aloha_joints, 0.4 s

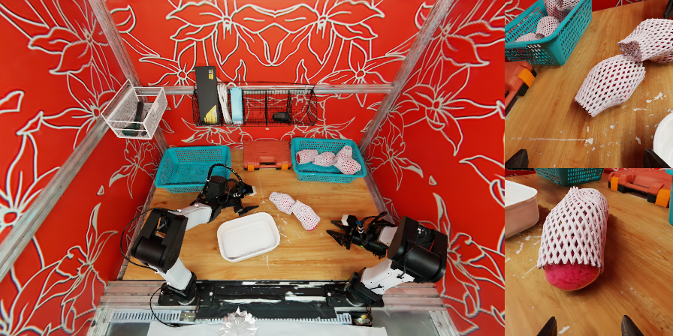R joints -33 91 25 -23 -74 -89, 240 -270 51, 54 79 -28, 82 -57 0, 46. L joints -19 94 43 18 44 42, 345 63 120, 36 -85 -38, -92 -26 -29, 87. Camera -126 57 875, 64 1 -77, 1 -100 -1
[-0.328, 1.635, 0.757, 0.306, 0.763, 0.738, 0.89, -0.579, 1.586, 0.429, -0.396, -1.285, -1.546, 0.47]

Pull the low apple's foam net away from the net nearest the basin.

[-0.403, 1.783, 1.055, -0.070, 0.878, 1.019, 0.83, -0.588, 1.708, 0.509, -0.766, -1.334, -1.915, 0.46]
